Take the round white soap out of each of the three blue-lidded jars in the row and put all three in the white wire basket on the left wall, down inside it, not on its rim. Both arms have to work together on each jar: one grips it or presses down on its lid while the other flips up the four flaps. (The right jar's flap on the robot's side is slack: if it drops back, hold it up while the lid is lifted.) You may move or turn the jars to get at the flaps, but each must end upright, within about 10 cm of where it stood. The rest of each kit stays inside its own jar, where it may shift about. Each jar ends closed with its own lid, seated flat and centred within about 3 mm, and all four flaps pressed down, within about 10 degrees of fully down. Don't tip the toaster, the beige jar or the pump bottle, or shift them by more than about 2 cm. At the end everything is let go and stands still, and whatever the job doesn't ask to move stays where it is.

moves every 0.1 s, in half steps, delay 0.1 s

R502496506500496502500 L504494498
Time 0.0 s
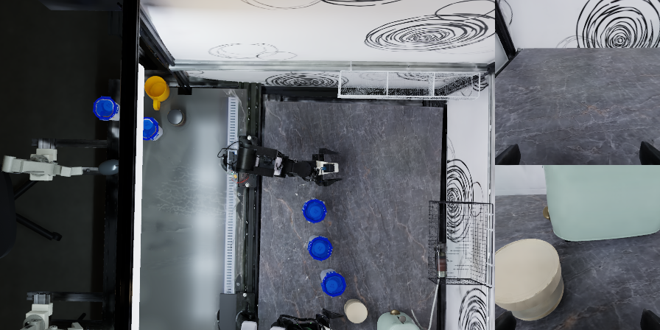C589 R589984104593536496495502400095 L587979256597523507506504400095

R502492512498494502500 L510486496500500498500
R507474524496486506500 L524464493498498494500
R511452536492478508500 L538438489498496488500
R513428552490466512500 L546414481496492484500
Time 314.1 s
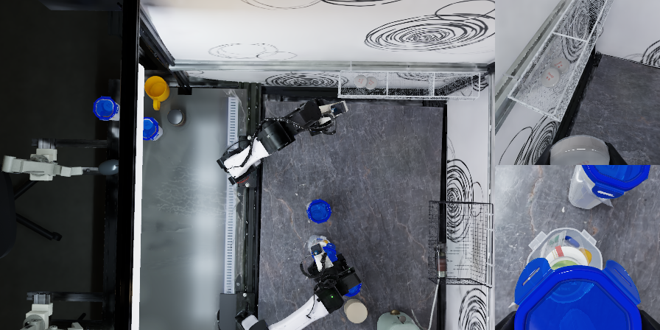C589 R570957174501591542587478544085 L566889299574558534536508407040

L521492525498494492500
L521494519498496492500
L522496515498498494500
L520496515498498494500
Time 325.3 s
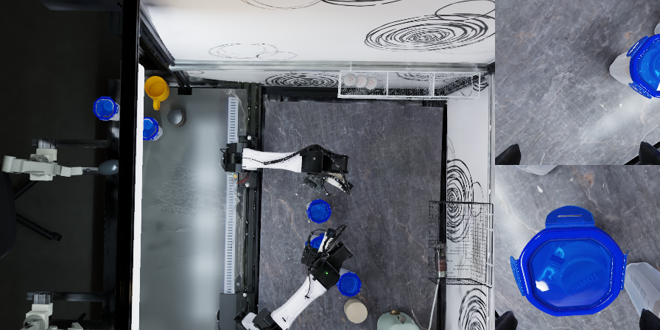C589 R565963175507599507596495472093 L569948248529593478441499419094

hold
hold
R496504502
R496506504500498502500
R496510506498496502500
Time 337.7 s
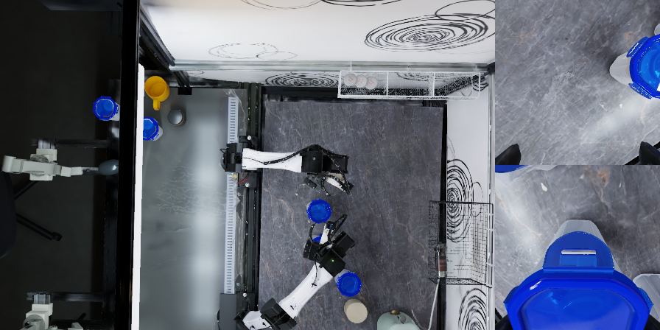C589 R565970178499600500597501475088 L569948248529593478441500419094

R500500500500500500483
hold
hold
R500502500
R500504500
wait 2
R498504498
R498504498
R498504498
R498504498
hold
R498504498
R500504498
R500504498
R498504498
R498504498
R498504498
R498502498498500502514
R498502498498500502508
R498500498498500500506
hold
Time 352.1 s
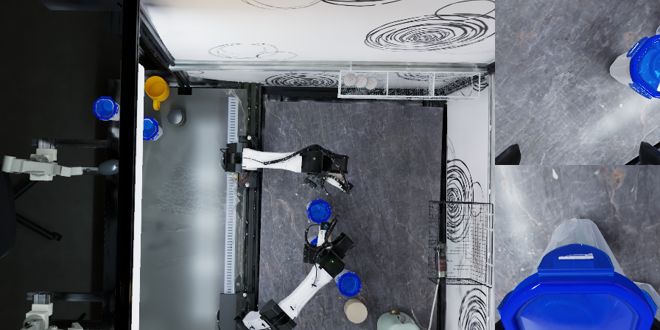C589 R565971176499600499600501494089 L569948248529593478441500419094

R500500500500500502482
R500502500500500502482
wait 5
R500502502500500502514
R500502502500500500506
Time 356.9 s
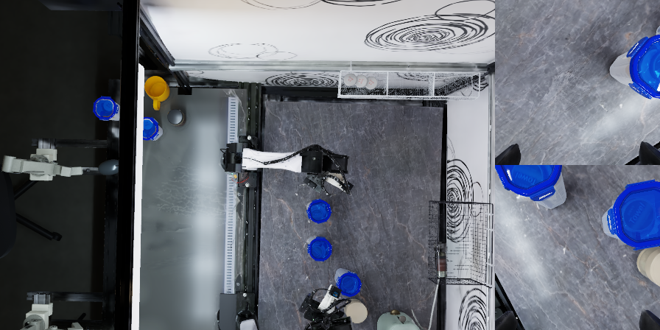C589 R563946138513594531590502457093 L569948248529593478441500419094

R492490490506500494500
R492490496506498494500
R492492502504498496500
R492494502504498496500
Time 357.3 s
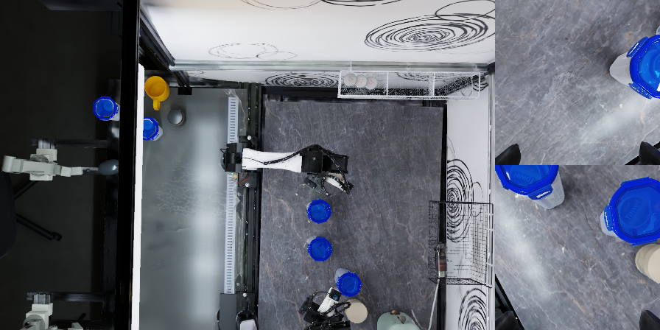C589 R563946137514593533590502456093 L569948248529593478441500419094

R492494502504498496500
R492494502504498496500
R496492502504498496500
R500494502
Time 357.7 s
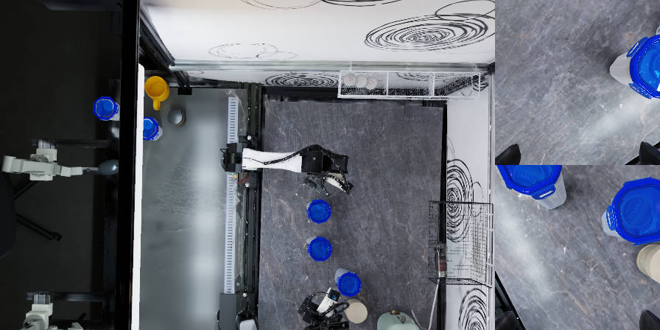C589 R562945137515593534590502456093 L569948248529593478441500419094

hold
hold
hold
hold
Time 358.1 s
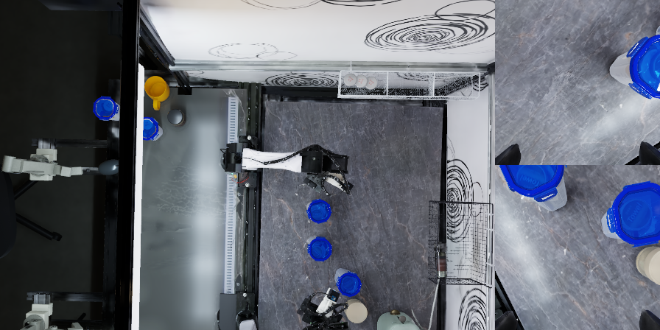C589 R562945137515593534590501457093 L569948248529593478441500419094

hold
hold
hold
hold
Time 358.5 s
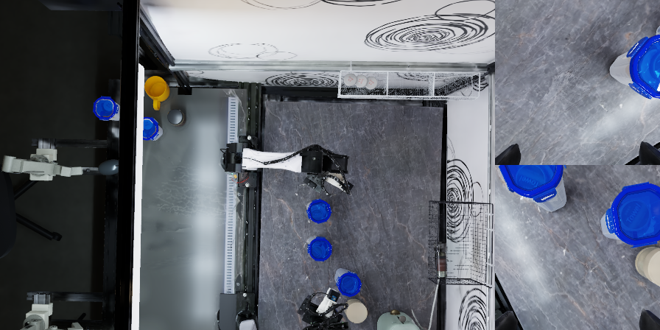C589 R563945137515593535590501457093 L569948248529593478441500419094

hold
hold
hold
hold
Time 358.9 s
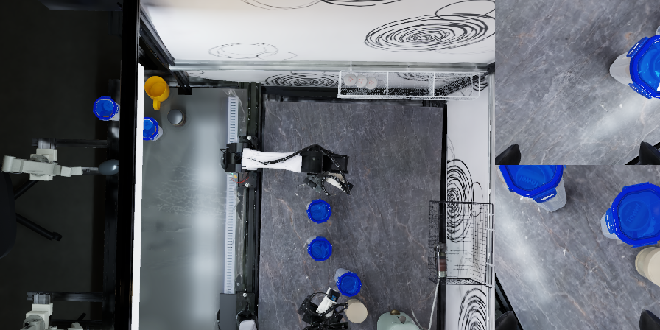C589 R563945137515593535590501457093 L569948248529593478441500419094

hold
hold
hold
hold
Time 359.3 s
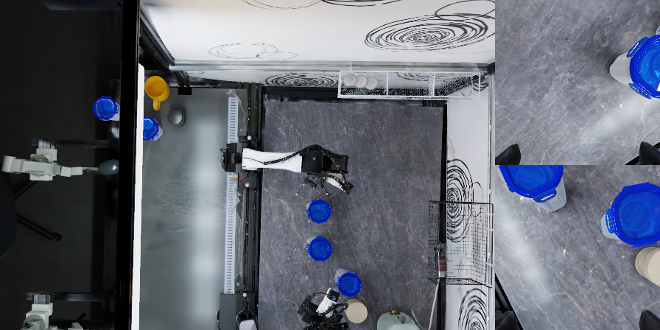C589 R563945137515593535590501457093 L569948248529593478441500419094

done
